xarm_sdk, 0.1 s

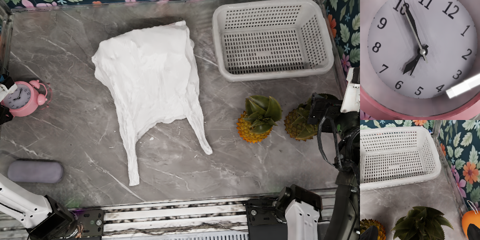R 232 -388 266, 79 -18 -59, -17 -98 7, 94. L 324 499 48, 16 -13 -98, -50 -87 4, 11. Camera -1 -17 894, 31 -1 -95, -6 -100 -1
right.set_servo_cartesian([231.6, -387.6, 266.4, 172.9, -53.7, -4.1])
right.set_gripper_position(843)
left.set_servo_cartesian([324.5, 498.8, 48.5, 177.9, -11.6, -29.6])
left.set_gripper_position(96)

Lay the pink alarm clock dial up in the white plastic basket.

right.set_servo_cartesian([231.7, -387.5, 266.4, 172.9, -53.8, -4.0])
right.set_gripper_position(850)
left.set_servo_cartesian([328.2, 484.4, 104.8, 178.6, -14.6, -30.5])
left.set_gripper_position(0)
